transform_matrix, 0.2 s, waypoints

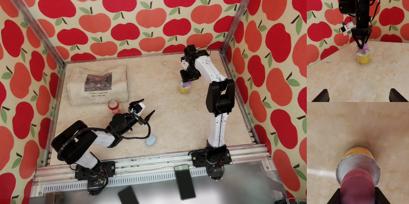R 431 -244 105, 15 4 -99, 19 -98 -1, 41. L 258 5 156, 61 -79 -3, -78 -60 -18, 77. Camera -164 3 977, 48 -3 -88, -10 -99 -2
right matrix: 0.971 0.188 0.150 0.431 0.185 -0.982 0.040 -0.244 0.155 -0.011 -0.988 0.105; gripper: 0.041
left matrix: -0.124 -0.781 0.613 0.258 -0.129 -0.600 -0.790 0.005 0.984 -0.176 -0.026 0.156; gripper: 0.077

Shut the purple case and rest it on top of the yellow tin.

right matrix: 0.966 0.190 0.177 0.436 0.185 -0.982 0.047 -0.245 0.182 -0.013 -0.983 0.103; gripper: 0.030
left matrix: -0.122 -0.781 0.613 0.258 -0.130 -0.599 -0.790 0.005 0.984 -0.176 -0.028 0.155; gripper: 0.078
